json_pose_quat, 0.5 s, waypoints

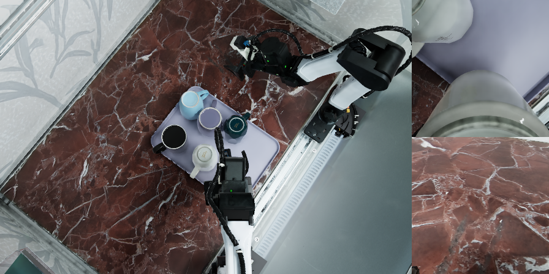R 379 -277 66, 88 7 -47, 13 -99 9, 94. L 144 109 131, 13 -14 -98, -74 -67 0, 84. Camera 167 168 1040, 12 -16 -98, -81 -58 -1
{"right": {"position": [0.379, -0.277, 0.066], "rotation": [0.006, 0.855, 0.078, 0.513], "gripper": 0.094}, "left": {"position": [0.144, 0.109, 0.131], "rotation": [0.039, 0.909, -0.406, 0.091], "gripper": 0.084}}

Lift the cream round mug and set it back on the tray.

{"left": {"position": [0.162, 0.077, 0.067], "rotation": [0.055, 0.906, -0.402, 0.120], "gripper": 0.066}}
